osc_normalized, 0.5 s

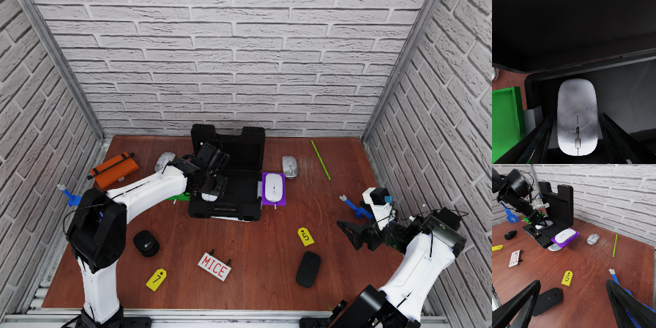R 236 -334 243, 72 56 -41, 61 -79 -1, 92. L 419 62 107, 49 -11 -87, -24 -97 -1, 68. Camera -119 -43 881, 63 -1 -77, 0 -100 2

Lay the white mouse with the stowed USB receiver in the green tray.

[0.000, 0.000, 0.000, 0.000, 0.000, 0.000, -1.00, -0.001, 0.003, -0.004, 0.000, 0.000, 0.000, -0.50]
